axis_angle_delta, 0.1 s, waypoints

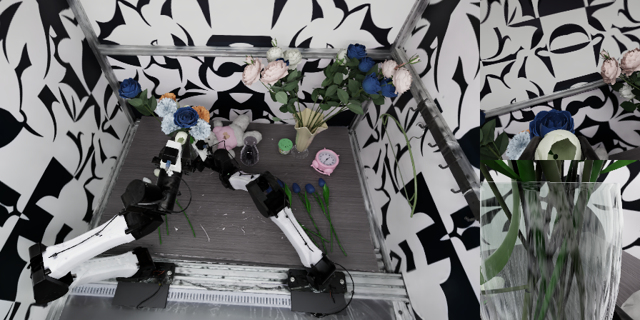R 480 214 96, 43 90 -2, 90 -43 0, 81. L 260 138 468, 93 -16 32, -8 -97 -24, 27. Camera -164 -40 997, 56 3 -83, 5 -100 0

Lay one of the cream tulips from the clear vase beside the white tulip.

right position: 0.0 0.0 0.0; rotation: -0.57 0.81 0.12 0.9; gripper: 7.3
left position: -0.1 3.8 -4.1; rotation: 0.18 0.79 0.59 20.0; gripper: 2.4
